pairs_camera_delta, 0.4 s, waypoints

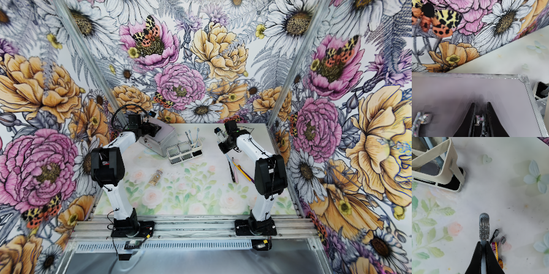R 103 68 942, -27 30 91, 79 -48 39, 7. L -309 -62 1005, 45 -20 87, 85 40 -35, 17. Camera 902, 0 -65 -76

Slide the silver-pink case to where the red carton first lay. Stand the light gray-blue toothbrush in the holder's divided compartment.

R: position x=-44 y=-59 z=-74 rotation rx=+21.0 ry=-6.9 rz=+13.3 grip=-7 | L: position x=-57 y=+16 z=-11 rotation rx=-5.8 ry=-14.8 rz=-14.0 grip=-17
